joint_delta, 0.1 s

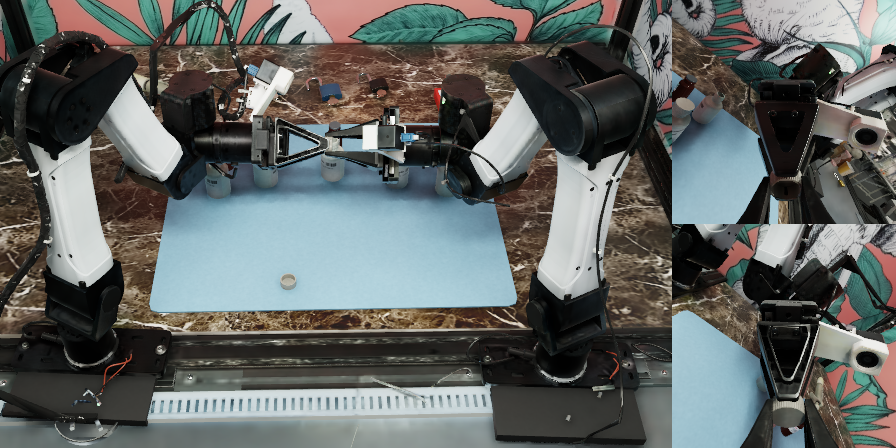R joints 27 97 29 67 -63 -45, 243 -5 169, -1 100 -2, 72 2 69, 22. L joints -25 96 28 66 63 -44, 241 16 169, 1 -100 -2, -68 -2 73, 21. Camera -576 -33 862, 69 2 -72, 3 -100 0

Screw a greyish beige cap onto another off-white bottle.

R500500500500500500478 L500500500500500500518
